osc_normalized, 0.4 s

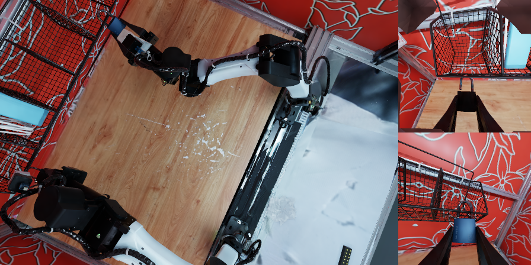R 581 -165 290, 95 -23 22, -28 -93 24, 37. L 565 263 303, 90 10 -43, 6 -99 -12, 32. Camera 251 39 872, 3 -7 -100, -90 -43 0

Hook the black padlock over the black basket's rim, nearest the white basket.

[0.031, 0.015, -0.066, -0.043, -0.019, -0.022, 1.00, -0.004, 0.000, 0.000, 0.000, 0.000, 0.000, 0.99]
